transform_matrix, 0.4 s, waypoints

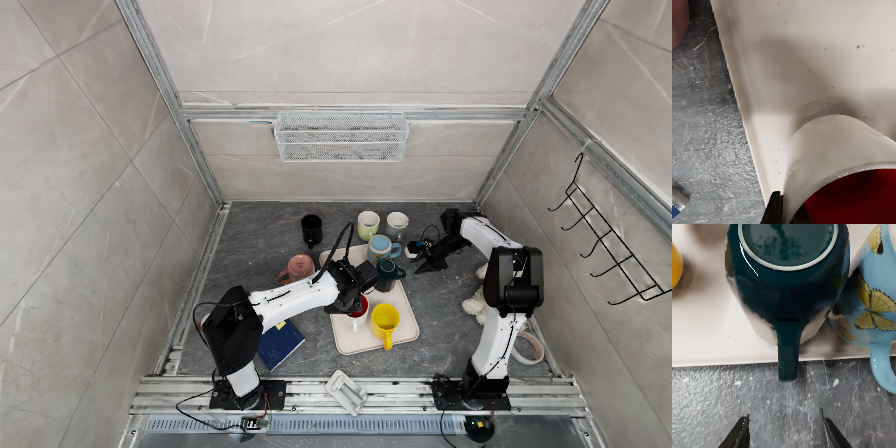R 365 -208 91, -9 59 -80, 99 15 0, 42. L 219 48 100, 22 1 -98, 0 -100 0, 6. Camera -116 68 891, 64 0 -77, 0 -100 0
right matrix: -0.123 0.989 -0.088 0.365 0.791 0.151 0.592 -0.208 0.599 0.003 -0.801 0.091; gripper: 0.042
left matrix: 0.976 0.005 0.217 0.219 0.004 -1.000 0.006 0.048 0.217 -0.005 -0.976 0.100; gripper: 0.006

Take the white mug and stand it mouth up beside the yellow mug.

right matrix: -0.119 0.989 -0.091 0.365 0.785 0.149 0.601 -0.208 0.608 0.000 -0.794 0.091
left matrix: 0.978 0.001 0.211 0.217 -0.003 -1.000 0.019 0.052 0.211 -0.020 -0.977 0.099; gripper: 0.000
